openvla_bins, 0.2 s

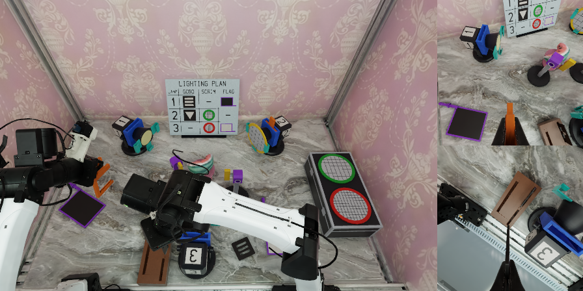R -137 227 640, -28 60 74, 81 -27 53, 3. L -326 50 707, 23 -8 97, 95 23 -20, 8. Camera 879, 1 -63 -77

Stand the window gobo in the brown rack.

120 147 136 129 152 143 0 122 135 129 123 121 127 0
